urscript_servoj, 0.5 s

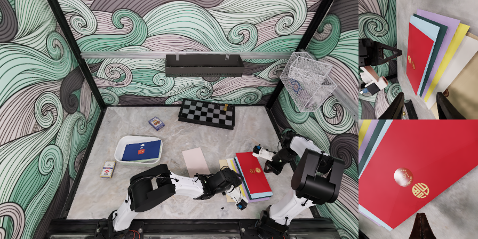R joints -24 99 63 -62 -11 -74, 251 -383 45, -4 22 -97, 75 -64 -18, 0. L joints -71 121 70 19 -5 87, 192 -222 67, 35 -78 -52, -21 48 -85, 47. Camera -128 53 884, 65 0 -76, -1 -100 0
servoj([-0.4197, 1.7278, 1.0909, -1.0736, -0.1855, -1.2850]) # right
rq_move(255) # right
servoj([-1.2342, 2.1060, 1.2139, 0.3316, -0.0821, 1.5149]) # left
rq_move(124) # left

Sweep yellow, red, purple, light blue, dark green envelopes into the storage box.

servoj([-0.4210, 1.7270, 1.0871, -1.0734, -0.2036, -1.2853]) # right
rq_move(120) # left
